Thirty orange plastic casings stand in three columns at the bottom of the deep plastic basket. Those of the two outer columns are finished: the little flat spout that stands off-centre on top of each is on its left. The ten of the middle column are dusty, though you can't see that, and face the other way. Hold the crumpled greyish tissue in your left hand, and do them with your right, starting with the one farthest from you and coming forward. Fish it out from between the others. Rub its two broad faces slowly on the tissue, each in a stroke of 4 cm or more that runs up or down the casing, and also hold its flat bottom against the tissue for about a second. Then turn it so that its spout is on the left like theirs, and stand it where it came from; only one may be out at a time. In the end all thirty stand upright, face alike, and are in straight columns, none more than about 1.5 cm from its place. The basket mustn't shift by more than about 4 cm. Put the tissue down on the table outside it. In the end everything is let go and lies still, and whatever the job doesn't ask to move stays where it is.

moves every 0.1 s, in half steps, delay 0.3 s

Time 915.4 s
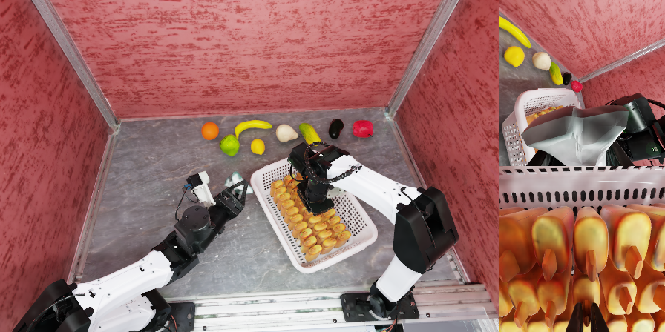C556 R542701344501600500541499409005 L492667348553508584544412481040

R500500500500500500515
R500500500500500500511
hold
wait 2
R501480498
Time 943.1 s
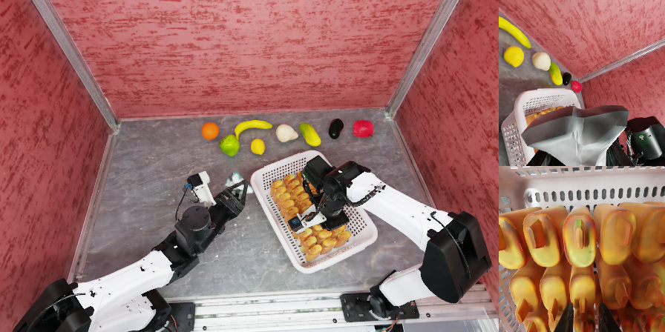C556 R549700333499600501461499592018 L492667348553508584544412481040

R509508496
R507506497
R504504498
hold
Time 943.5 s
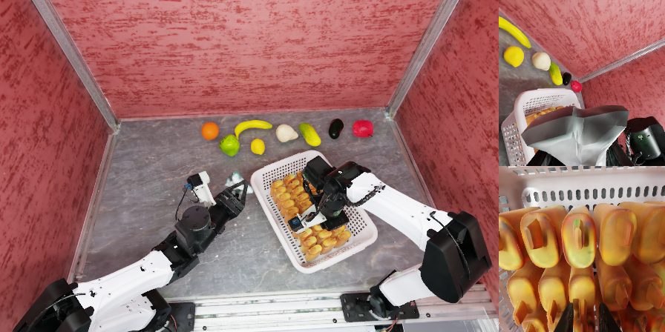C556 R549701333499600501461499592018 L492667348553508584544412481040

hold
R500500500498500499481
R500500500498500499481
R500500500498500499495
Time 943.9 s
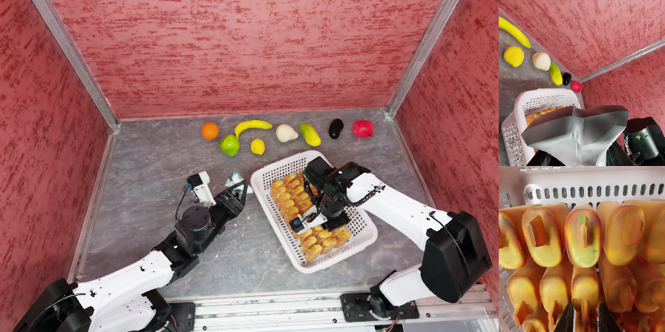C556 R550701333499600500460499592018 L492667348553508584544412481040

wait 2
R501478498500500500496
R502458497503500502496
R504436493
R504422493
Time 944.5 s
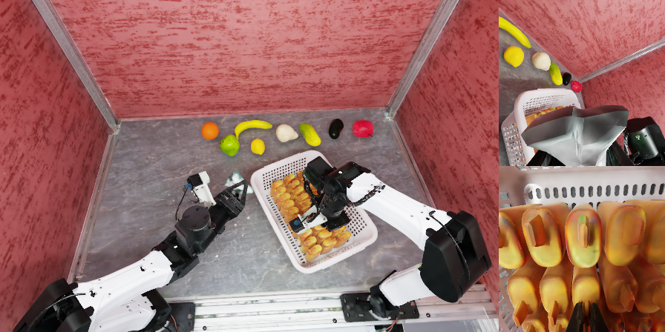C556 R550701333499600500460500591005 L492667348553508584544412481040

R505410491
R507408488502500501496
R511402486503500502496
R513396482505500503496
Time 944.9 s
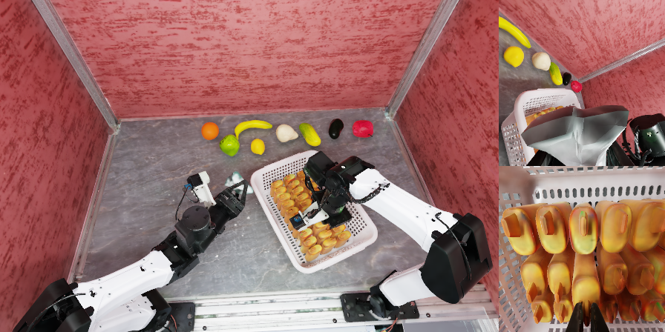C556 R549693333499600501460499591005 L492667348553508584544412481040

R509386482517498510496
R503378480530496521496
R477402495535488524496
R451430515535482524496
